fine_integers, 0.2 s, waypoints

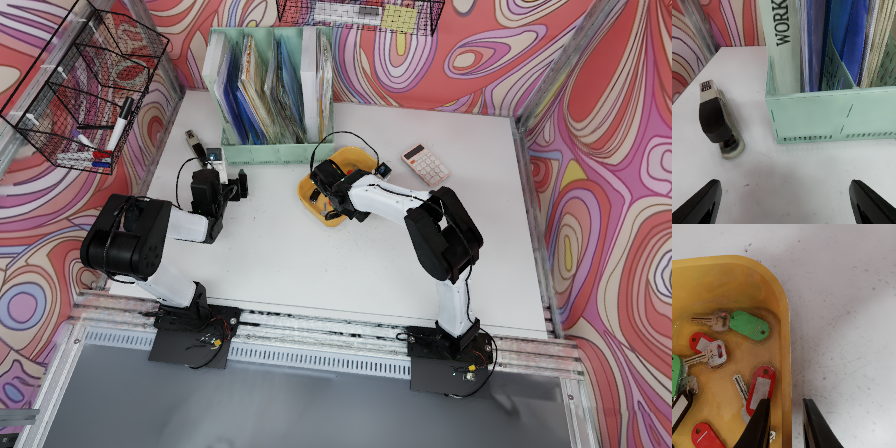R 354 -73 51, 54 -29 -79, -63 -76 -15, 21. L 381 314 74, 90 15 -40, 13 -99 -8, 90. Camera -159 -30 890, 45 3 -89, 10 -99 2
35406,-7254,5111,27052,-10607,9787,2061,38146,31426,7372,-25193,-982,-16381,8980

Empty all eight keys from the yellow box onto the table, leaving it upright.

35460,-7155,5046,27083,-10587,9802,1668,38147,31426,7374,-25192,-981,-16383,8980
